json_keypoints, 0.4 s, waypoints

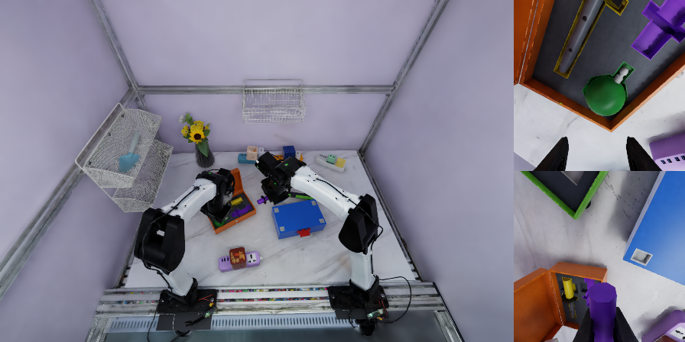R 336 -2 159, 25 14 -96, -83 -47 -29, 18. L 279 222 96, 1 15 -99, -50 -86 -13, 51. Camera -128 63 874, 64 -1 -77, -2 -100 0
{"right": {"points": [306.1, -19.2, 274.4, 351.8, 6.7, 164.9, 320.5, -11.0, 154.1]}, "left": {"points": [277.4, 204.5, 214.3, 260.9, 191.4, 90.9, 296.4, 252.5, 100.3]}}

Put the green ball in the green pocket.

{"right": {"points": [319.1, 79.8, 215.4, 357.2, 99.4, 102.8, 338.3, 89.6, 96.9]}, "left": {"points": [206.5, 253.0, 262.2, 243.1, 221.1, 147.0, 249.6, 291.0, 151.2]}}
